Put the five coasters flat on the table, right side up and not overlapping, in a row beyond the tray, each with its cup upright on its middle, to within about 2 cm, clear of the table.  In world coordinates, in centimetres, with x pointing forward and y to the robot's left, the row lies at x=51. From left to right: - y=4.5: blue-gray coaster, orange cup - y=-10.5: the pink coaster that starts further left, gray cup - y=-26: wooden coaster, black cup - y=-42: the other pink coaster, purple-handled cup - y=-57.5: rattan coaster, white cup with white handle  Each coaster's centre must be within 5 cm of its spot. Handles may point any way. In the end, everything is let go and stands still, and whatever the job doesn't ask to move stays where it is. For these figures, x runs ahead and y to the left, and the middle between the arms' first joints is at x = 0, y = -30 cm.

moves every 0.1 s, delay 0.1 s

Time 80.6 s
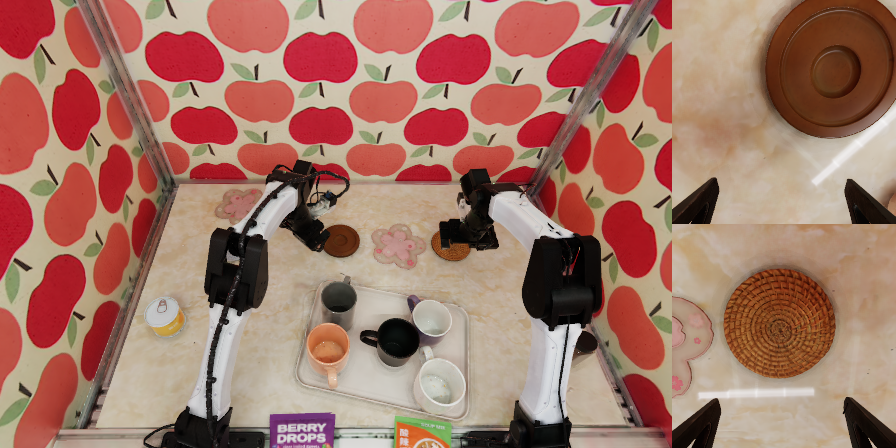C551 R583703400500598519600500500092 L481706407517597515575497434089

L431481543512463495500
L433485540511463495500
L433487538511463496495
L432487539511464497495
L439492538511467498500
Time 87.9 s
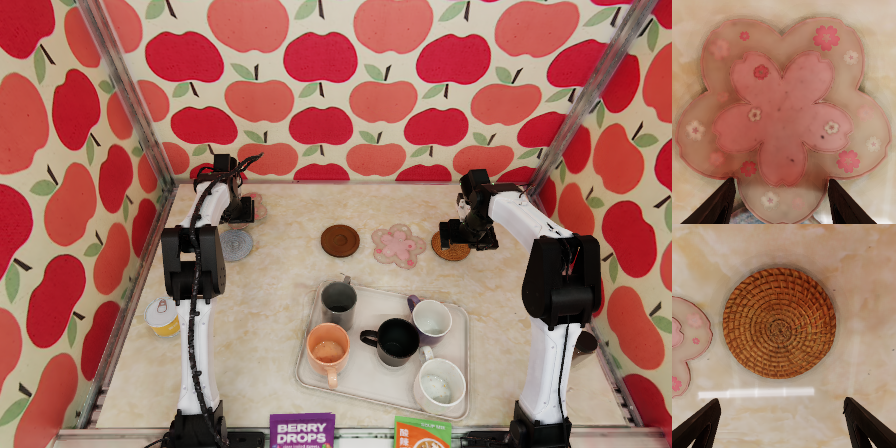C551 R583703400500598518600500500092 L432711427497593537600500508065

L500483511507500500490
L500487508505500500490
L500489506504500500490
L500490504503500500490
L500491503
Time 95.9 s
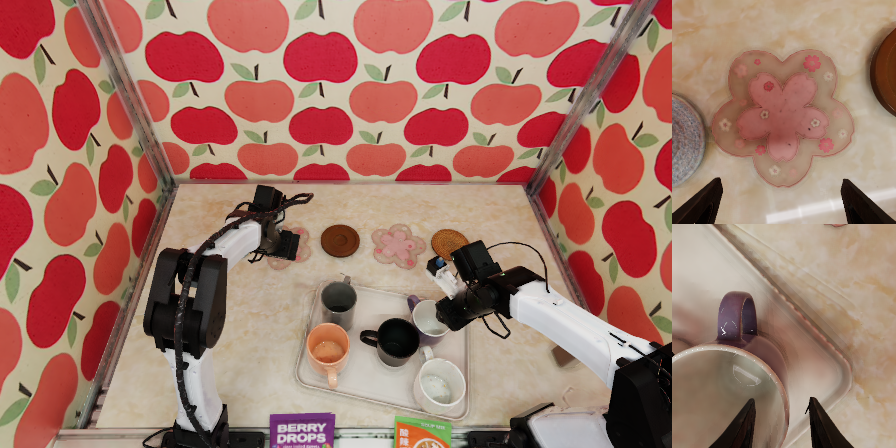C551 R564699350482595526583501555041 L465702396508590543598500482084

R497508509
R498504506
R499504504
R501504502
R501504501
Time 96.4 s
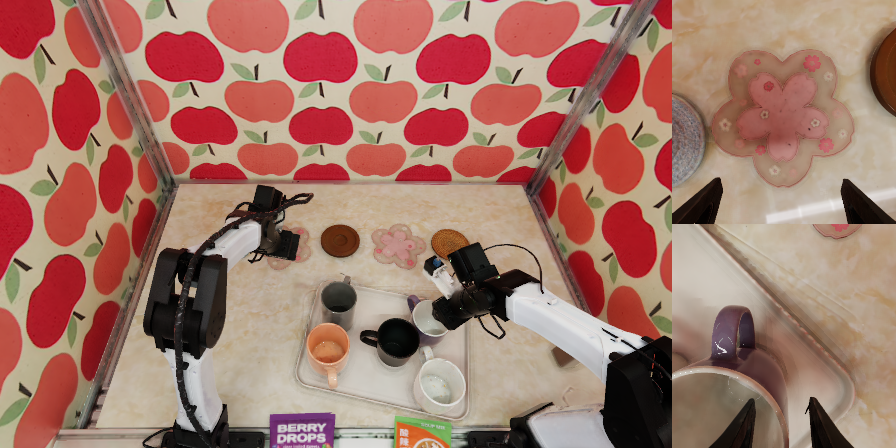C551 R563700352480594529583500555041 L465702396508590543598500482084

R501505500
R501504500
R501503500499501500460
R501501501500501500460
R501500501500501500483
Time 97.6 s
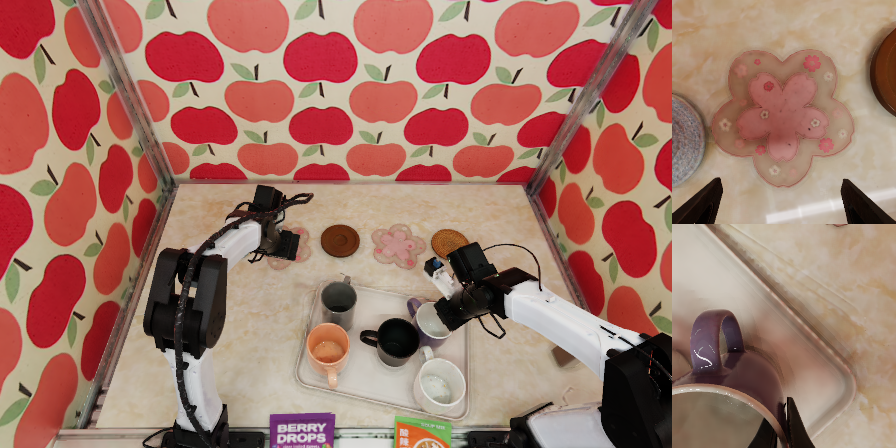C551 R564700351483595526584500555009 L465702396508590543598500483084

R498463505504500502492
R499473502503500502492
R499481501503500502492
R499482503504500502492
R498481506505500503492
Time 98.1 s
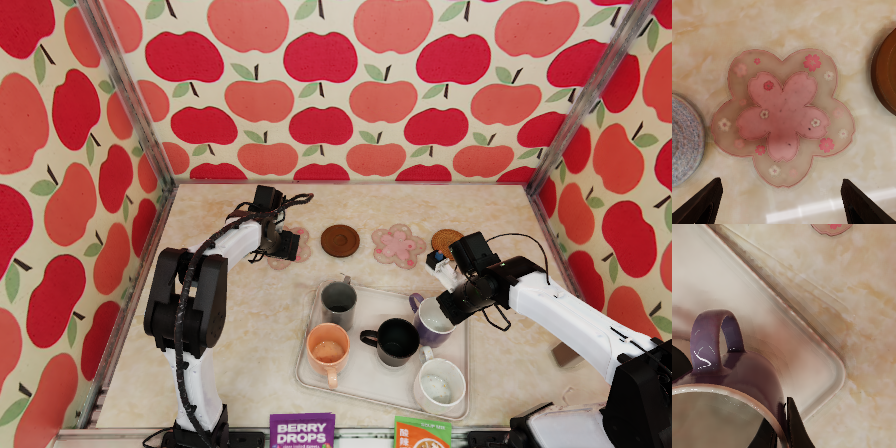C551 R564694351484596524584501555009 L465703396508590542598500483084

R497481507506500503492
R497483507505500503492
R497488506504500502492
R498494503
hold
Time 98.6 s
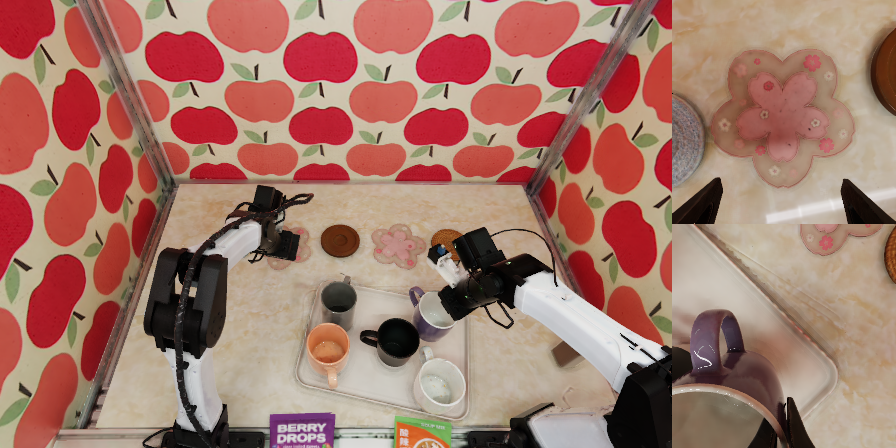C551 R563690353482594528584500555009 L465703396508590543598500483084

hold
hold
hold
R498500515500501501492
R497501529500502501492
R493502551500504500492
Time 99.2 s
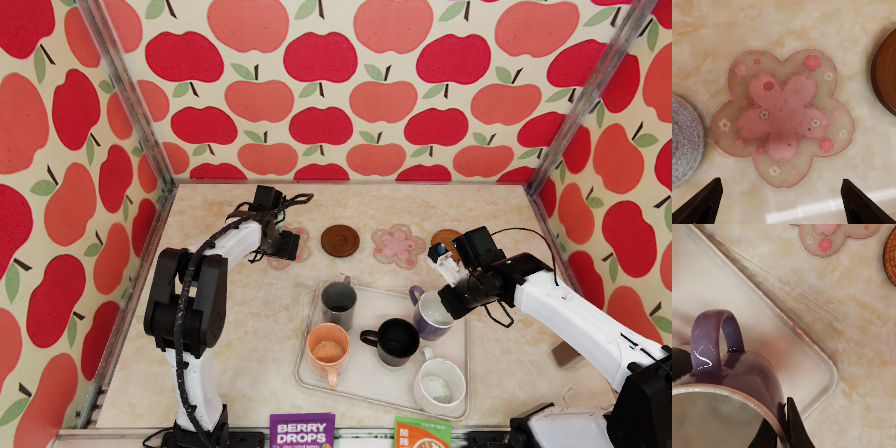C551 R563689354481594528584500554009 L465703396508590543598500483084

R492505566500505500492
R491505575501506500492
R492504577501507500492
R492503576501507500492
R493504574500507500492
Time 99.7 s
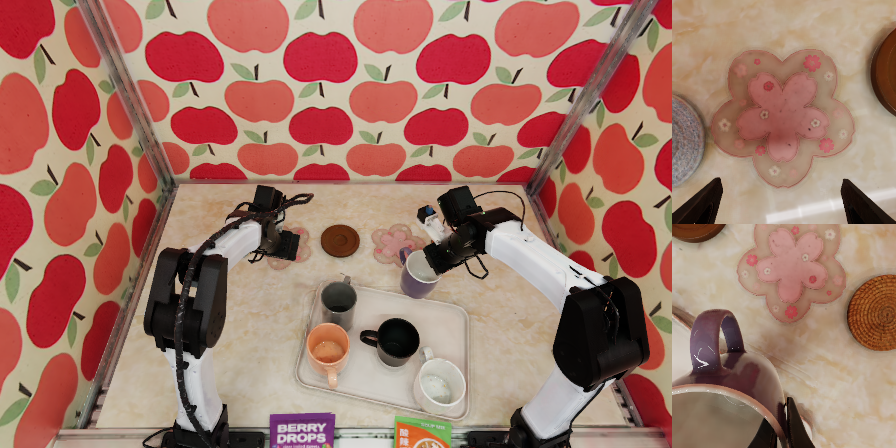C551 R559689382483594530588501548009 L465703396508590543598500483084

R495509568498508499492
R498513563497508498492
R500522551496507498492
R501530541495506497492
R504535521494505497492
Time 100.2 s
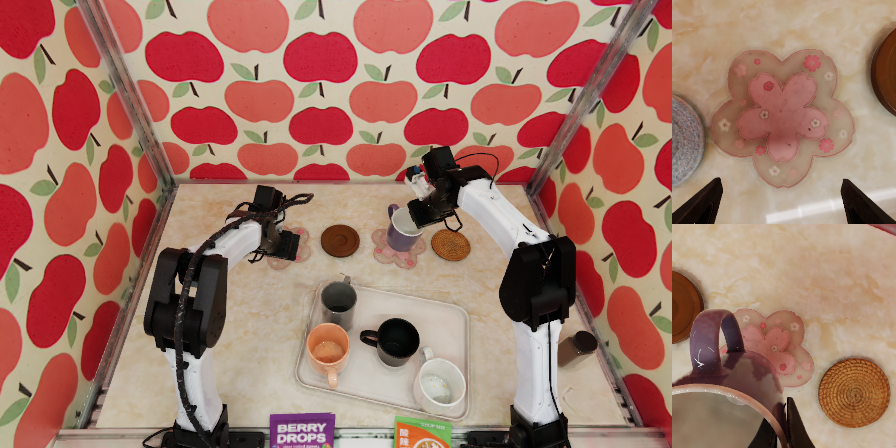C551 R554689412483592535592501540009 L465703396508590543598500483084

R505536509495503497492
R505531499496502497492
R505526499497501498492
R504523501
R504520502
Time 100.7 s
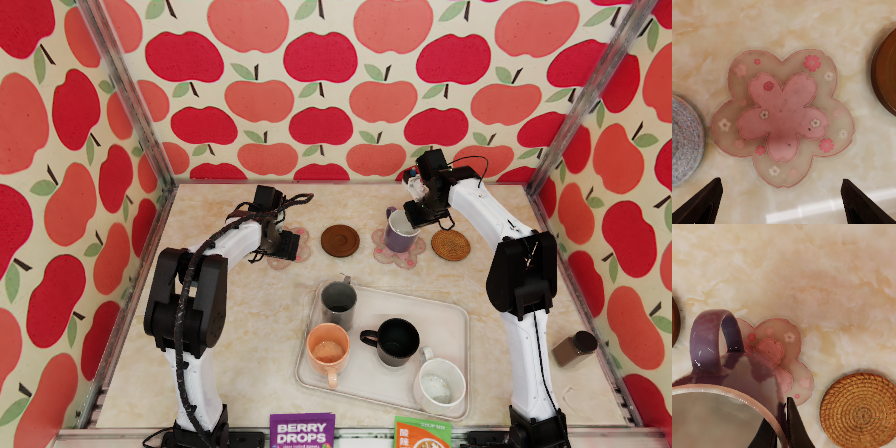C551 R554696415485594532592502538009 L465703396508590543598500483084

R504519502
R504518501
R504517501
R504517501
R504517501
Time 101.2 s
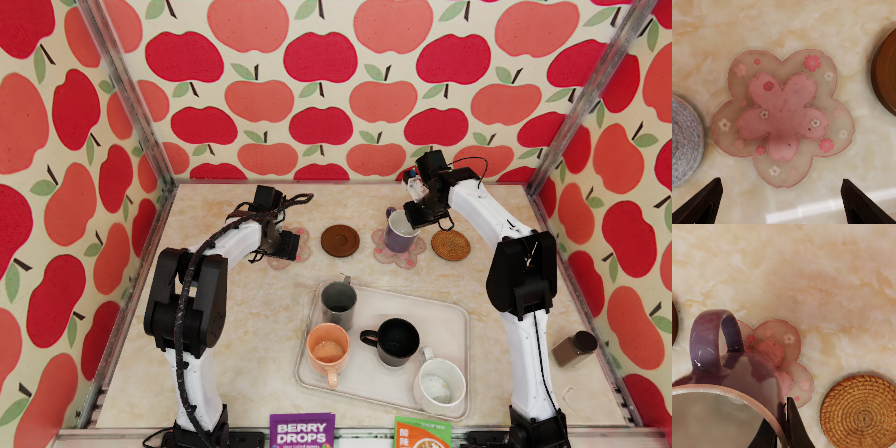C551 R554697415485594532593502538009 L465703396508590543598500483084

R503516500
R503513499
R502506500
hold
R500498501
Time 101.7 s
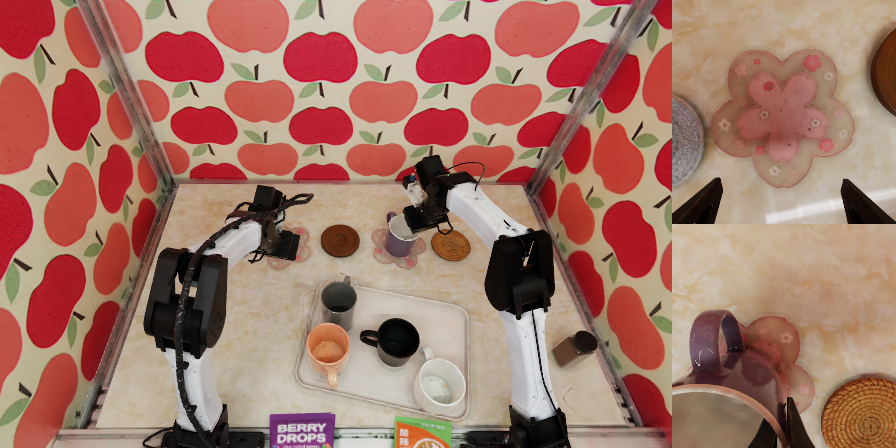C551 R555702415487594530593501537009 L465703396508590543598500483084

R500498501
R500498501
R500498501
R500498501
R500498501
hold
R500498501
R500498501
R500498501501500500527 L505487494
R500498501501500500527 L510474489499502500500
R500499500500500500520 L527464470497505501489
R501500496 L543452456497508501489
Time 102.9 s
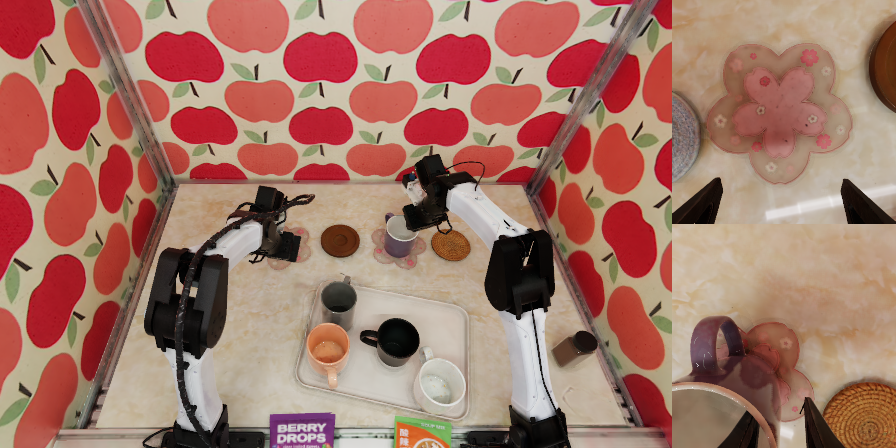C551 R554701417486594532593501537034 L466703394508591540598499482082

R502487492 L554443445498509501485
R503474489 L555443440497508501491
R505460485 L550449438495507502486
R506449483 L546454437494506503490
R506452482 L543457436493505504486
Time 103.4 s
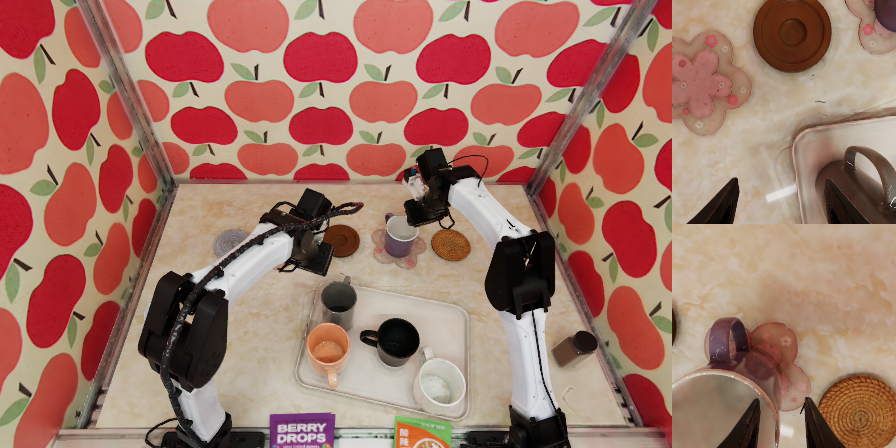C551 R554695416486594532593501537034 L492687374514593534594498465058

R506460482 L542457436493505505491
R505478483497500499500 L535471443494503505489
R504492484495500498500 L527486449495502505494
R503499487496500498500 L509507466495499505500
R503499490497500499500 L499516481497498505500
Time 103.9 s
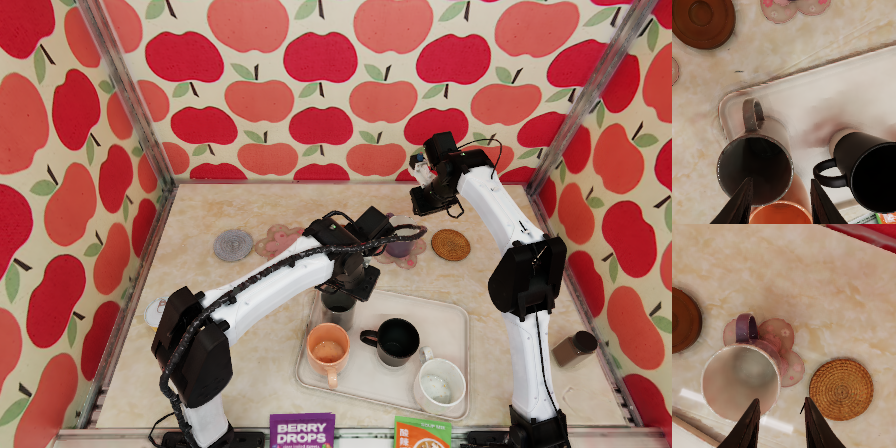C551 R555683414486593533593501537034 L514676352517595526589497454041

R502498492 L492515494498497504500
R502498492 L494508498500497503500
R502499493 L497500502
R501499494 L497498502
R500500497 L496499501
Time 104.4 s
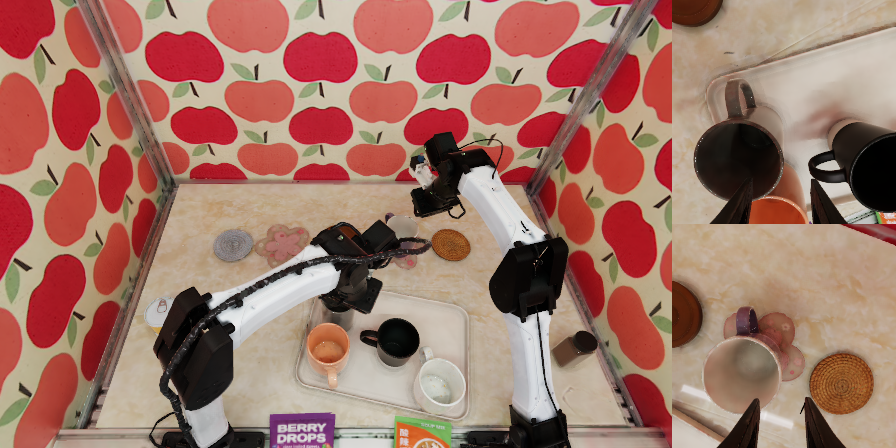C551 R556682412486594532593501537034 L513681349513596524590498456041

L496499500
L496499500
L496499500
L497499500
L497499499
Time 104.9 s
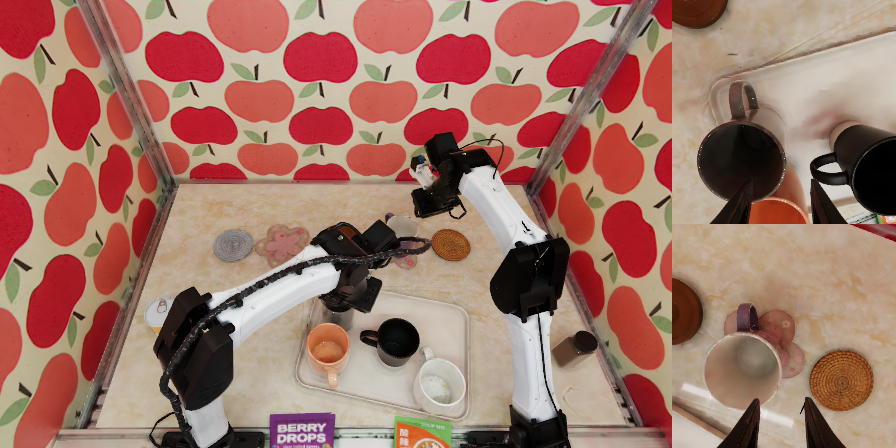C551 R556682412486594531593501537034 L513681350512596525590500457041

L498499499
L498500498
L498499498
hold
hold
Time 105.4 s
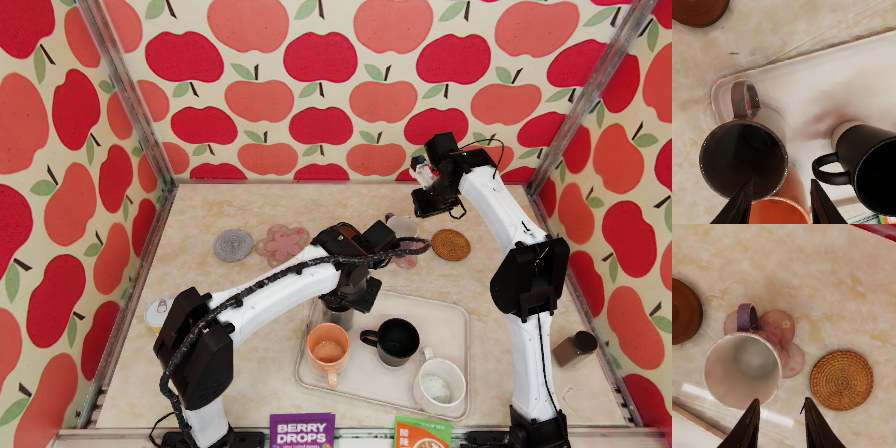C551 R556682412486594531593501537034 L512681349512596525590500457041

hold
hold
hold
L503510501
L505522502500501499500
L506530504
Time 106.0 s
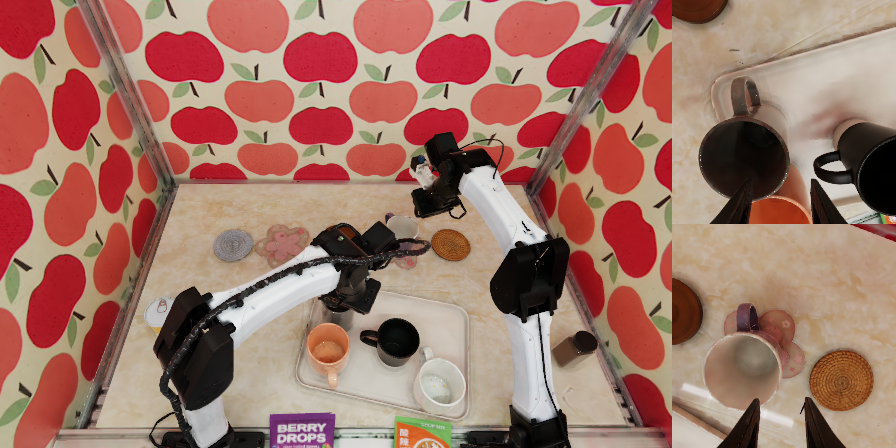C551 R556682412486594531593501537034 L511683349510597524590501457041

L510532507502501498500
L512526510502501497500
L513523511502501497500
L511516510502501497500
L510512507502502497500
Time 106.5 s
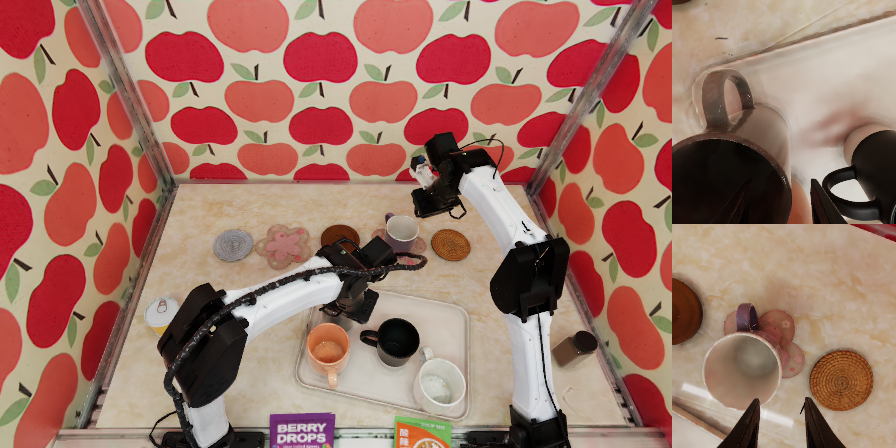C551 R556682412486594531593501537034 L512693349510597523590501457041

L508508505501502498500
L507506504
L506505504
L506505503
L506505503
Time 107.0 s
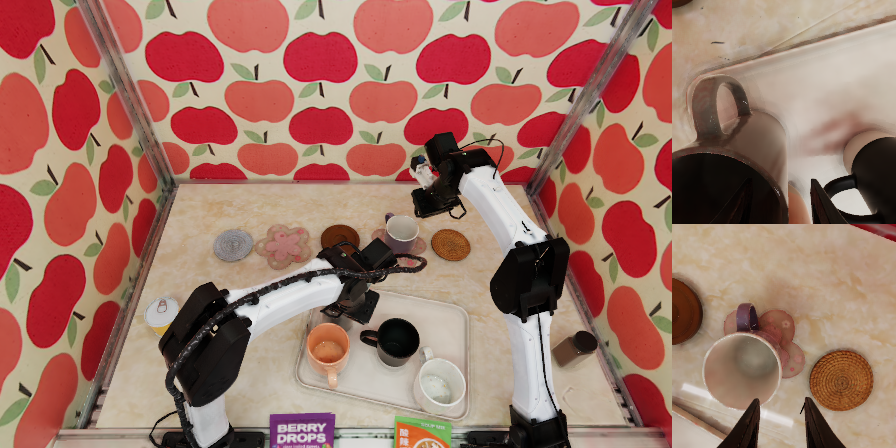C551 R556682412486594531593501537034 L513694350511596524590500457041

L505504502
L504502502500501499460
L503499501500501499460
L502499501500500499483
L501499501500500499492
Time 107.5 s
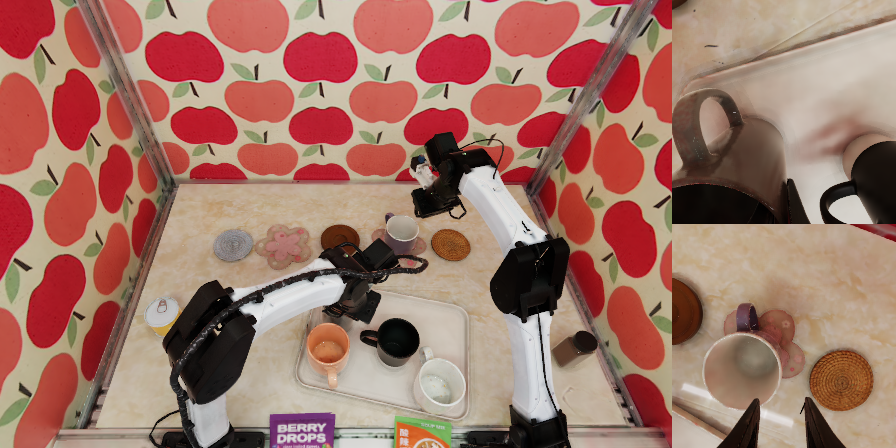C551 R556682412486594531593501537034 L514695350512596524590500455008

L501499501500500499492
L501499501501500500492
L500484501
L500469501
L501461501
L501456502
L498468500
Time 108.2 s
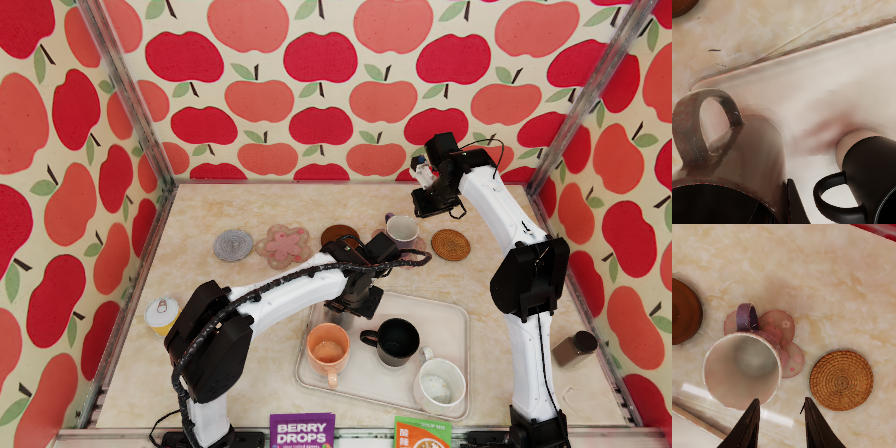C551 R556682412486594531593501537034 L515690351512596523589499455008

L495481498
L494488497
L495488498
L498488500
L499487501
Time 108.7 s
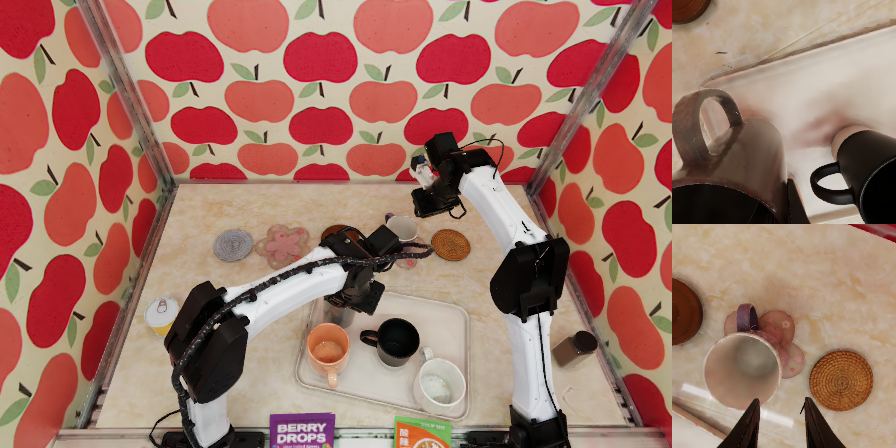C551 R556682412486594531593501537034 L514686350511597522589500455008

L499487502503499499492
L499488503503499498492
L499490502
L498492501
L499493501
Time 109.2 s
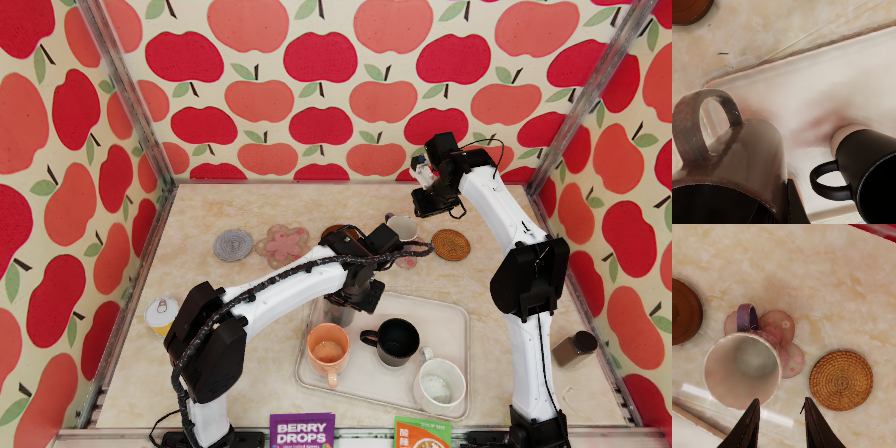C551 R556682412486594531593501537034 L514685350512597523589500455008

L499495501
L500498501
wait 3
L492501512
L483502524
L471502543
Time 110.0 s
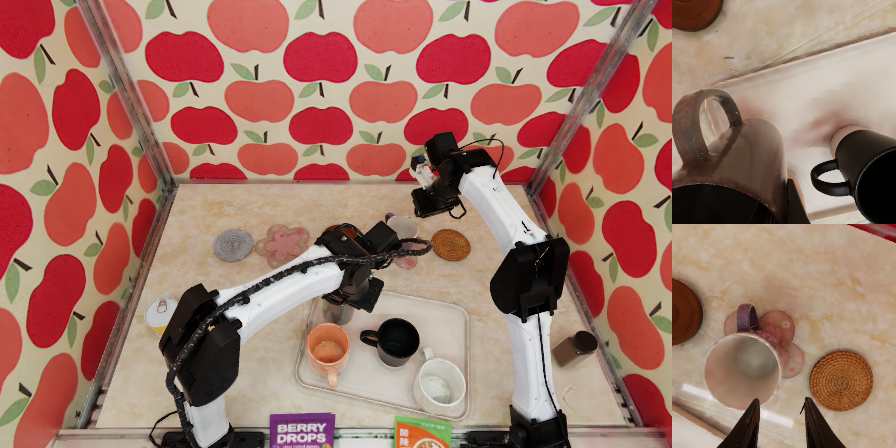C551 R556682412486594531593501537034 L513683352512596525590500456008

L463502556500500500492
L462503563
L464510562498504501492
L465516559496506501492
L465517557495507501492
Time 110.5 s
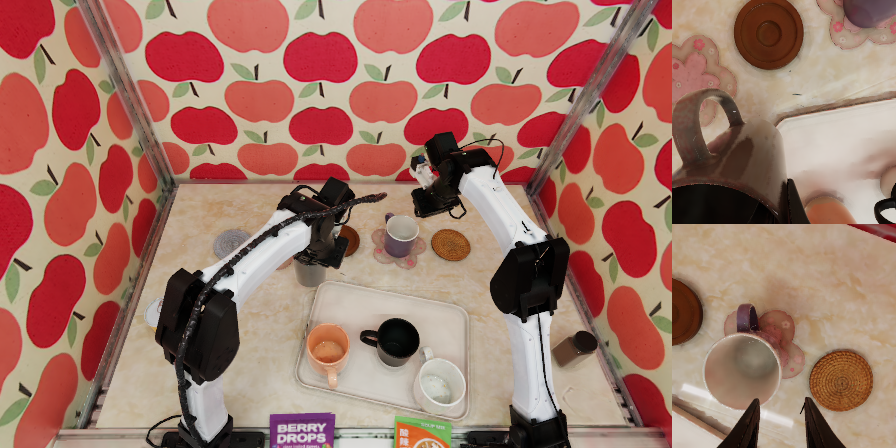C551 R556682412486594532593501537034 L495680376511595529593501464008

L465516556495507500492
L467515555496507499492
L472523547496507499492
L477530538495506499492
L489537521494506499492
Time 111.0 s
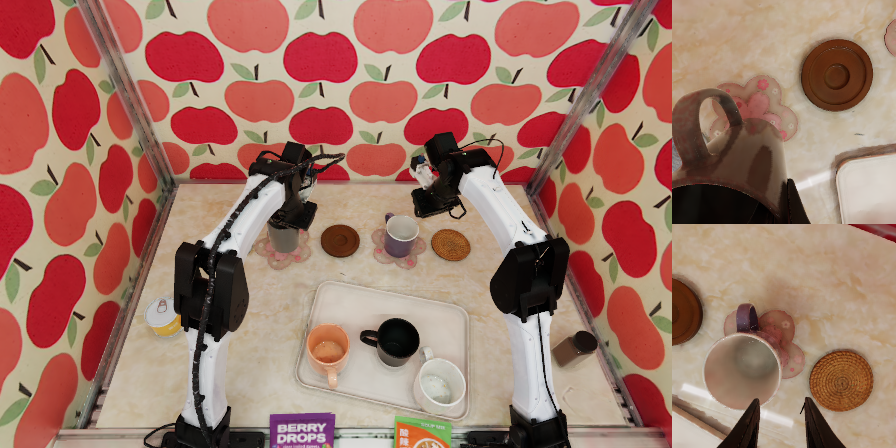C551 R556682412486594531593501537034 L478682400509595530593503464008

L499539510494506498492
L505534503496506497492
L507530502497505497492
L508527502498504497492
L508522504499504497492
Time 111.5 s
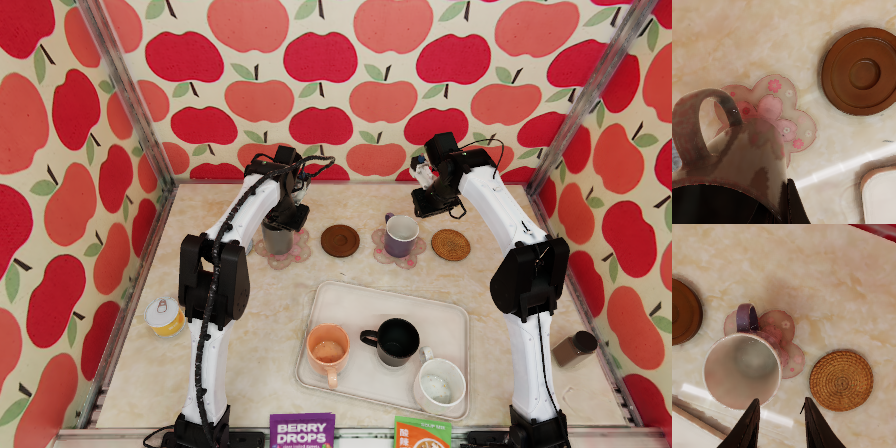C551 R556682412486594531593501537034 L474690402508596526592502462008

L508519504499503497492
L507516503499503497492
L507516503499503497492
L507516502498503497492
L507515501498503497492
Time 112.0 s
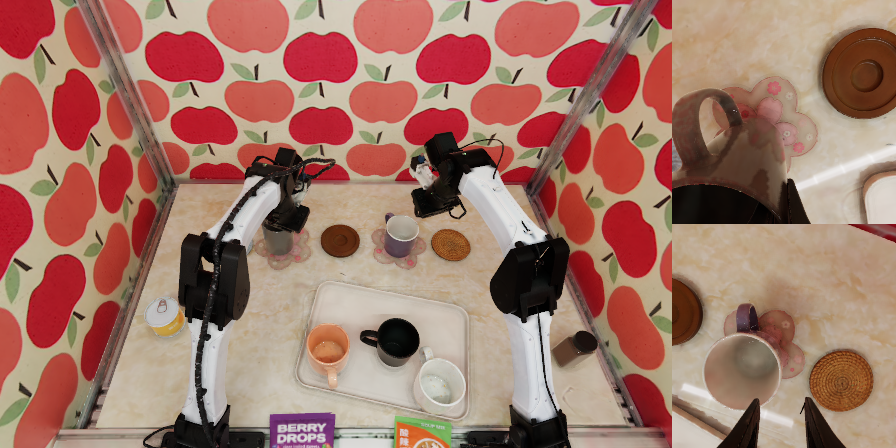C551 R556682412486594531593501537034 L474691403509596526592502461008

L506514501498503498492
L504513501498502499492
L502510500
L501504500
hold
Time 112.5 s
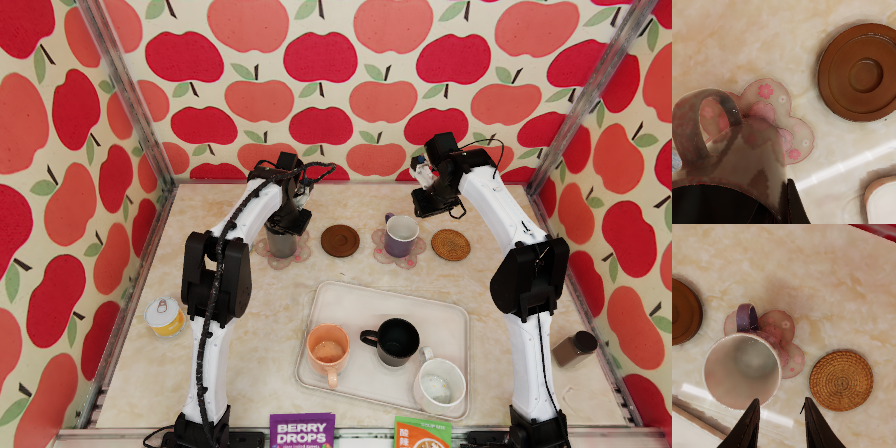C551 R556682412486594531593501537034 L476695403512596524591499459008

L500498500
L500498500
L500498500
L499498500
L499498500
L499498500
L500498500
L500498500
hold
R498499484501497500500 L499498500500500500527
R495498469503493501500 L499498500500500500527
R492494444507488503500 L500498500500500500520
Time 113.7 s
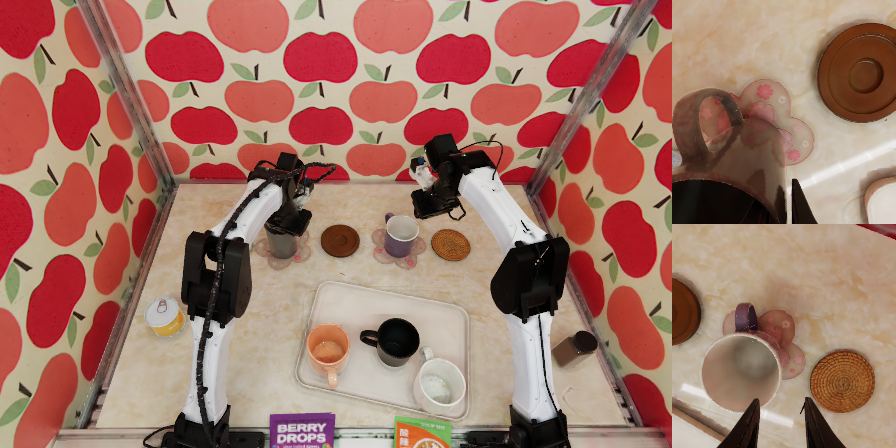C551 R557685410487595529593501537034 L476695404512596525591499459024

R484475433515484506500 L500500497
R477464429521480509500 L498486495
R473463431522478512500 L497473492
R474473431520478512500 L496459490
R476482428517478511500 L495452485
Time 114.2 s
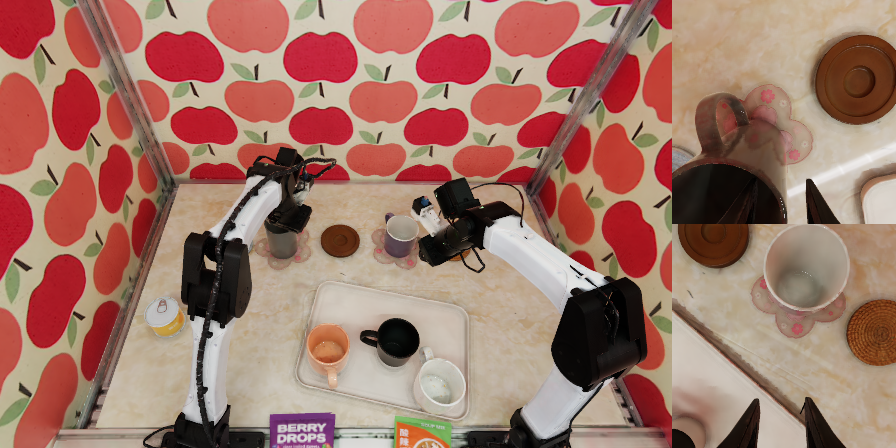C551 R554683378477591535585501553034 L476690405512596527591500459034

R477486425515478511505 L494459483496500501500
R477486423514478511505 L493469481495500501500
R480491431512481511500 L493488481493500502500
R482497438510483510500 L494501483493500502500
R488506459506488507500 L495506487494500501500
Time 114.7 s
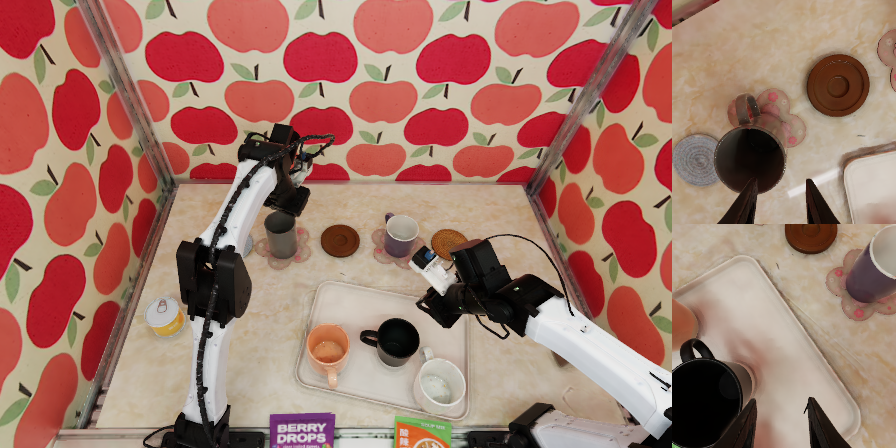C551 R548680347457581540569500573039 L476675403513595529591500459034

R491512475504492505500 L496505491495500501500
R494510489502496504500 L496505492495500501500
R495506493502498504500 L496505492496500501500
R496499496502498504500 L497504495
R496497497502498504500 L498503497
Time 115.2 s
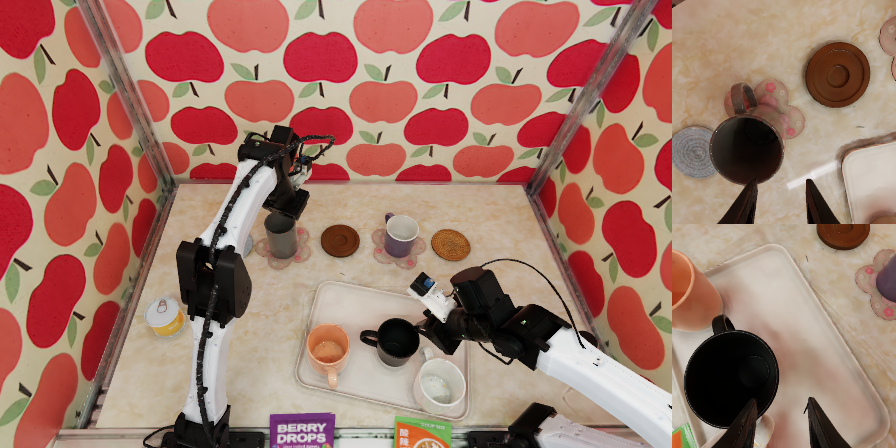C551 R546684338452579539563500578039 L475675401512596526591500458034

R497498497502498503500 L498502498
R498498496501498503500 L499501498
R498499496501498503500
R498499496
R499500497
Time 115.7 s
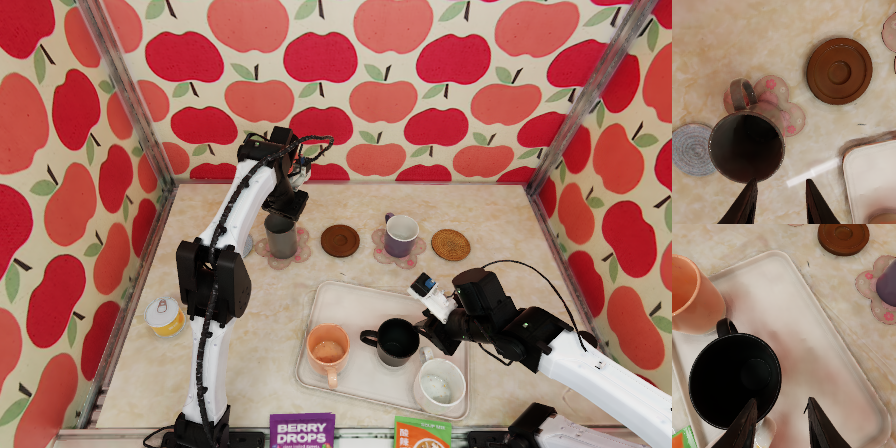C551 R546683338450577539562500578039 L475676401512596525591500459034

hold
hold
hold
hold
R495512504
R490523508
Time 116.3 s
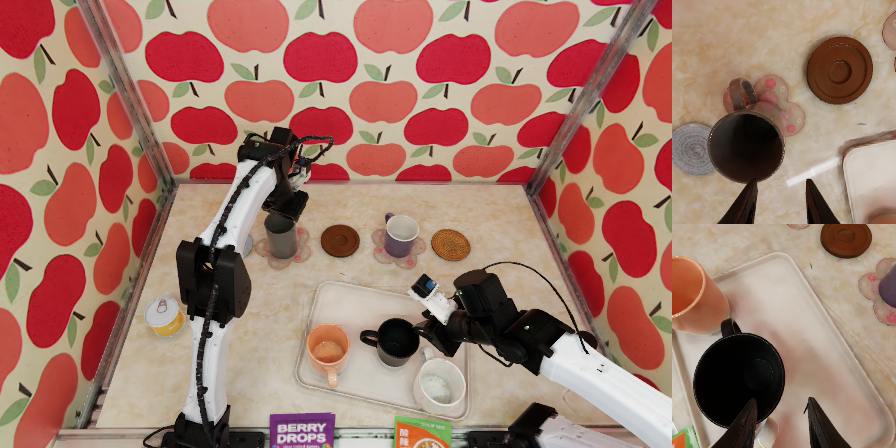C551 R545683337448576539561501579039 L475676401512596524591500459034

R487532510
R486532513
R487523514503502501500
R489517514503502501500
R495515508
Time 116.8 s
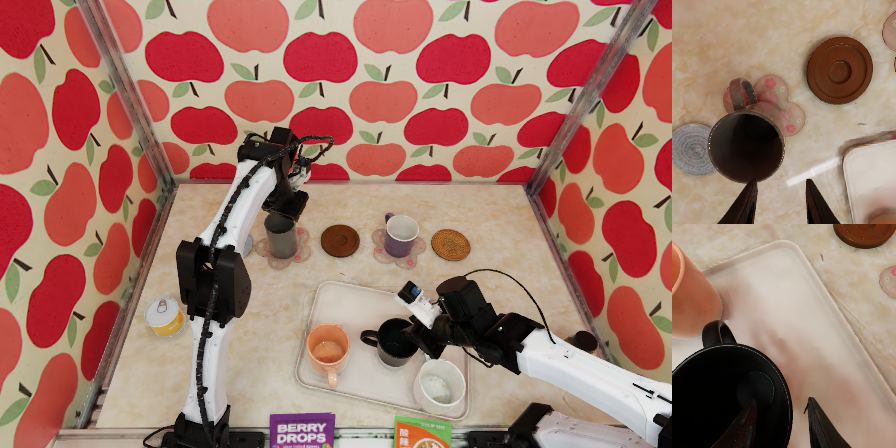C551 R540694340447576538559502580039 L475676401512596524591500459034

R500513505500503498500
R503511501499503497500
R505511500498502496500
R506511499497502496500
R506510499497502496500
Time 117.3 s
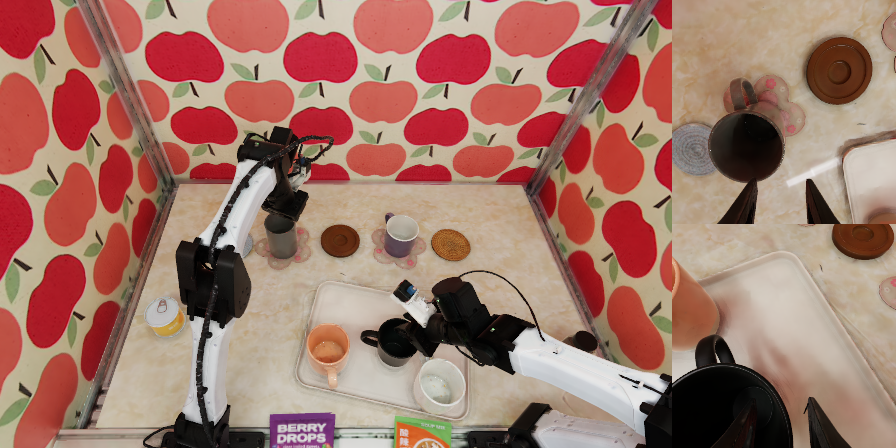C551 R538695342445574540560501580039 L475676401512596525591500459034

R506510499497502496500
R506510498497502496500
R506509498497502496461
R506508497498501496461
R505506498498501497483
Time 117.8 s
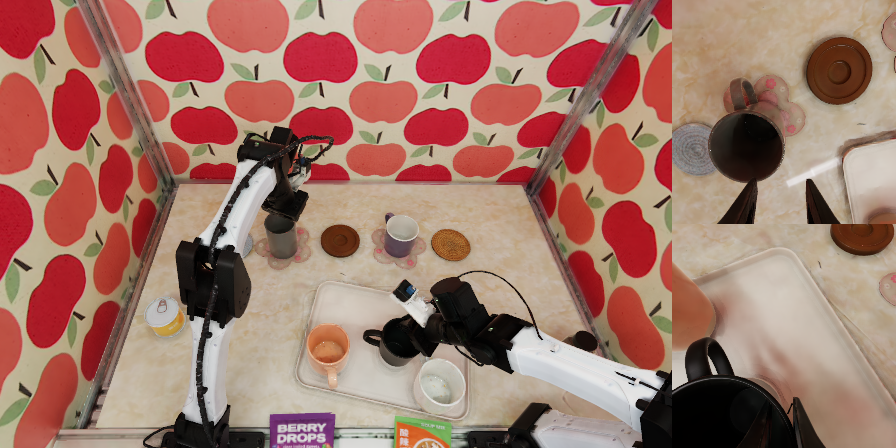C551 R538696342446574540561502579017 L475676401512596525591500459034

R506508498499501496484
R506508498499501496485
R506508498499500496485
R506493498499500496490
R506478498499500496490
R505470498499501496490
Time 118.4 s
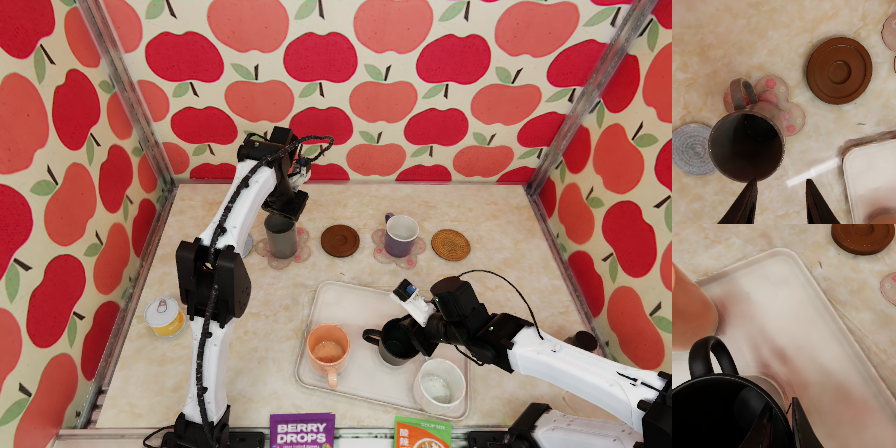C551 R538695342447575539561503579014 L475676401512596525591500459034

R503464501501500498488
R496463503504499503488
R491463507507498507488
R488465509508498509490
R486466511509498509490
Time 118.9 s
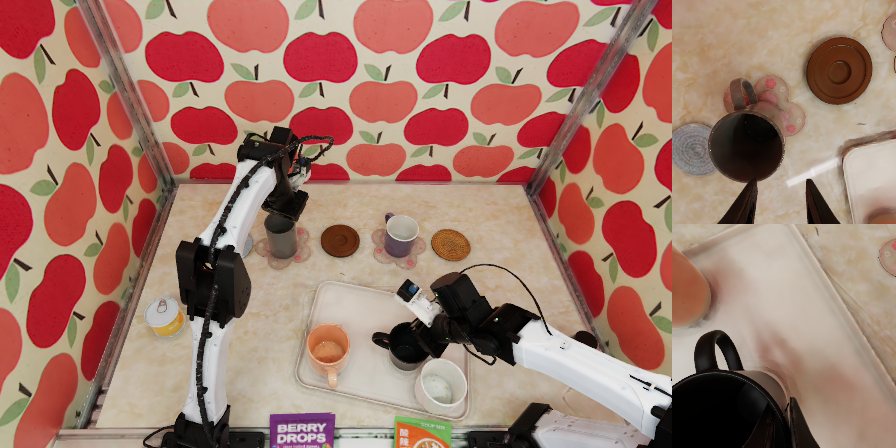C551 R544694339457584534563501578013 L475676401512596525591500459034

R484465513510498510490
R483464514510498511490
R484466513510498510490
R487474510508498508490
R490486506504498506490
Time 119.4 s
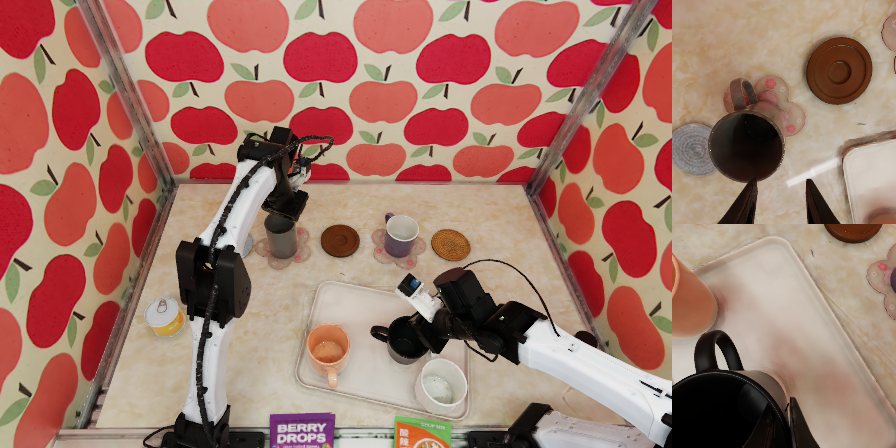C551 R542688341453580538563500578013 L475676401512596525591500459034

R494496502501499503490
R497500500
hold
hold
hold
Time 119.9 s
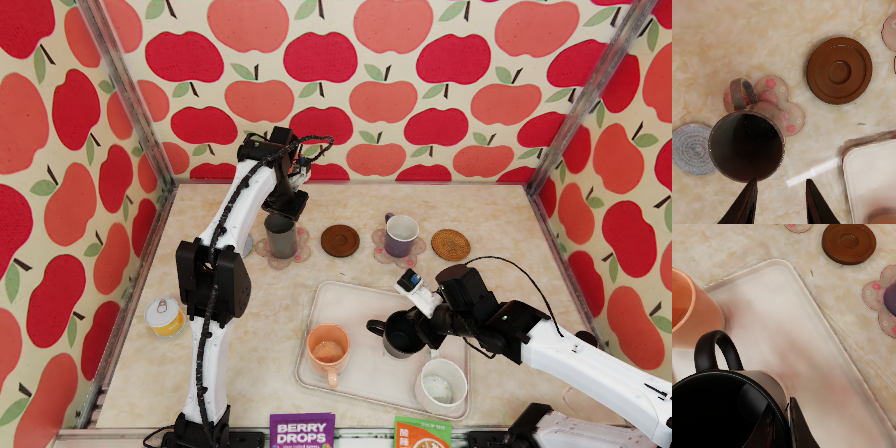C551 R540685342449577539562500579013 L475676401512596525591500459034

hold
hold
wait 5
R495500514500502500490
R490499529500504500490
R483496552500508500490
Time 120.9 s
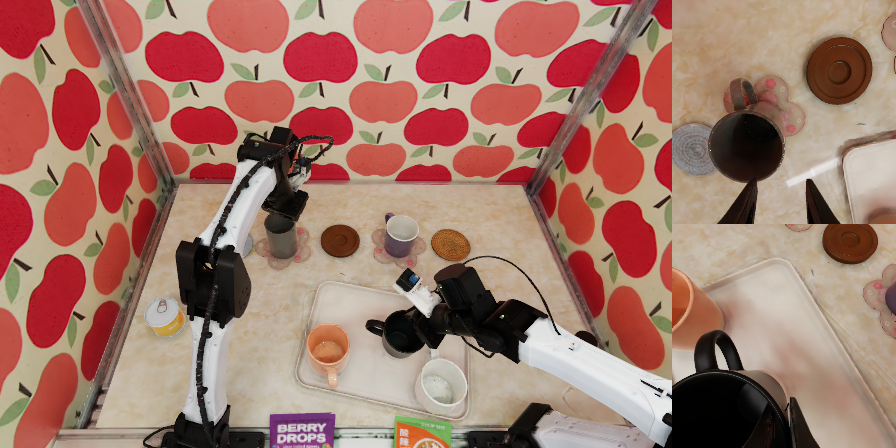C551 R539687343450578538562500579013 L475676401512596525591500459034

R478490569502511502490
R477486579504514503490
R478486581504515502490
R480488580504515501490
R481490579502516501490
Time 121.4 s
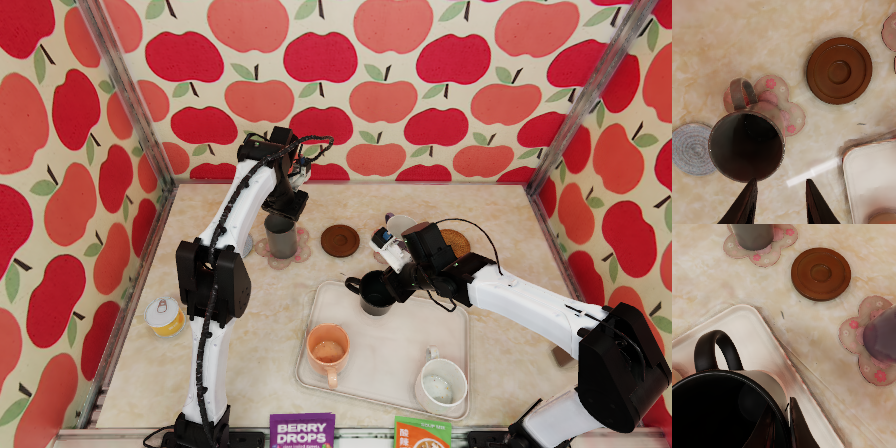C551 R527686369455578543570501571013 L475676401512596525591500459034

R484492578501516500490
R486494576500516499490
R489498572499516498490
R491502567498516497490
R496514556497515497490
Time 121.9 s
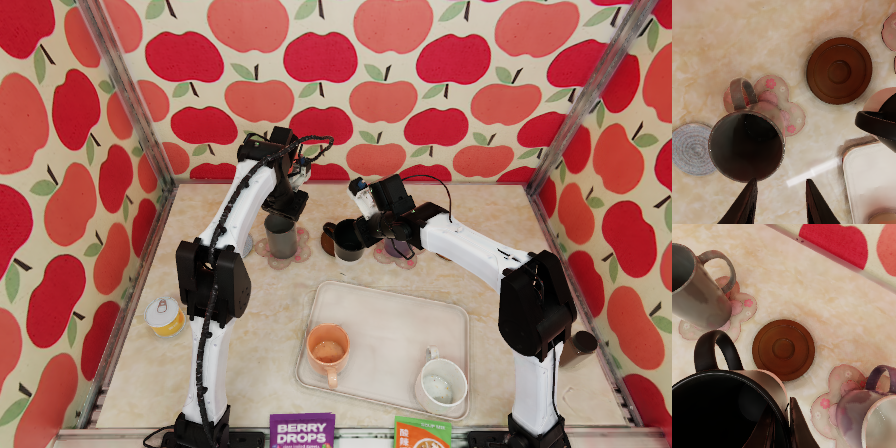C551 R514682402459574553580501560013 L475676401512596525591500459034

R500525546496514496490
R508532525495511496490
R512533512495508496490
R515526503496506496490
R513518503499505497490
